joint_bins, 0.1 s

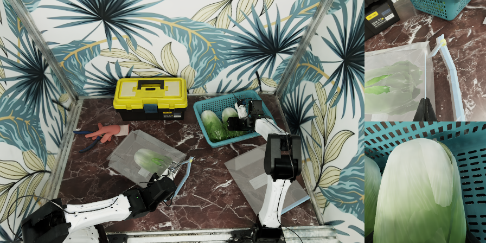R joints -5 123 86 -21 -21 -3, 520 -282 43, 50 32 -80, 16 -95 -28, 77. L joints -64 76 36 -3 -31 -11, 229 38 117, 72 -33 -61, -55 -81 -20, 1. Camera -97 2 996, 56 -2 -83, -3 -100 1

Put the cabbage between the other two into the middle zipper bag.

128 128 128 128 128 128 179 128 128 128 128 128 128 0
